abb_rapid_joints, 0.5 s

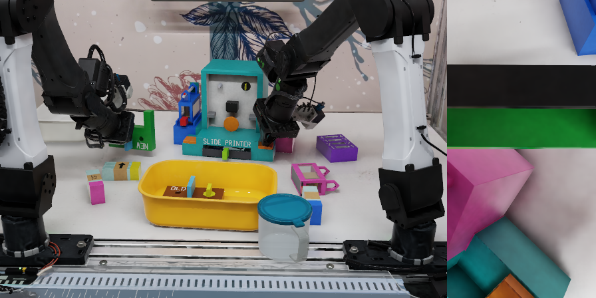R joints 29 106 67 -22 1 95, 385 -97 49, 43 22 -88, -81 -34 -48, 0. L joints -10 91 32 23 7 4, 384 219 57, 77 -26 -59, -30 -95 3, 8. Camera -704 -27 467, 93 2 -37, 3 -100 0
T_ROB_R: MoveAbsJ [28.9,105.9,67.3,-22.3,1.0,94.5], vmax, fine, tool0;
T_ROB_R: g_MoveTo 0.0;
T_ROB_L: MoveAbsJ [-10.2,90.9,31.7,22.9,7.3,3.6], vmax, fine, tool0;
T_ROB_L: g_MoveTo 7.8;

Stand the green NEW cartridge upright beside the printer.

T_ROB_R: MoveAbsJ [28.9,106.7,67.3,-21.8,1.3,94.7], vmax, fine, tool0;
T_ROB_L: MoveAbsJ [-7.3,88.8,49.3,-12.1,14.6,-23.9], vmax, fine, tool0;
T_ROB_L: g_MoveTo 0.0;
